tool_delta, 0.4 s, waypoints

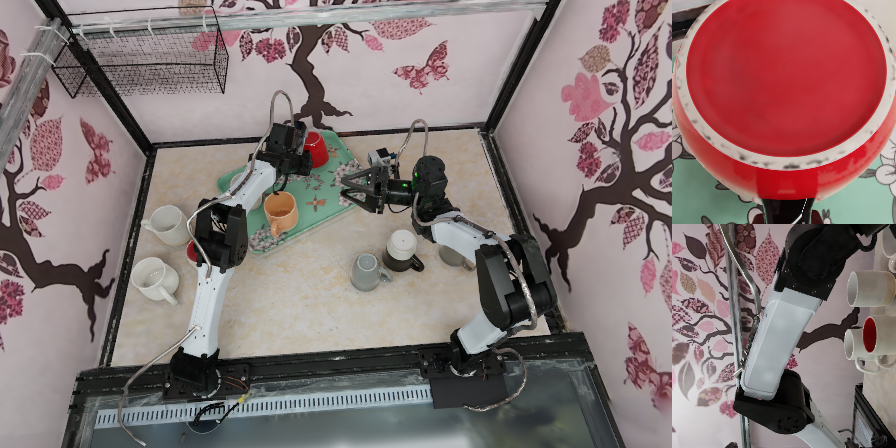R 13 688 484, -99 1 13, 0 100 -1, 44. L -109 896 726, 34 73 59, 93 -16 -33, 13. Camera 956, -2 87 49, 100 2 0

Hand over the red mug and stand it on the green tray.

R503507491501506501501 L527526443487512480487
